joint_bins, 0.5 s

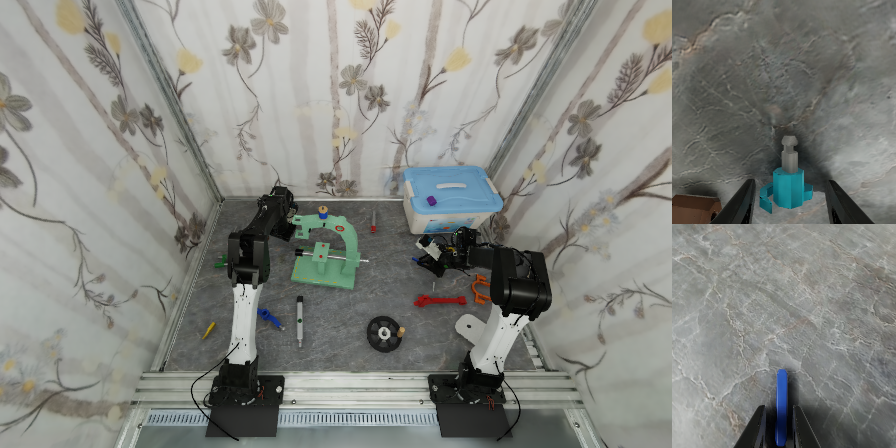R joints -9 113 60 -15 -39 -57, 409 -263 16, 39 58 -71, 83 -56 0, 19. L joints -6 144 126 -62 -4 17, 522 268 19, 18 6 -98, -38 -92 -12, 48. Camera -126 60 897, 63 0 -78, 0 -100 0

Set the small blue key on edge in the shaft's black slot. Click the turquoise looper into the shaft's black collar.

128 128 128 128 128 128 0 128 130 131 126 128 129 46
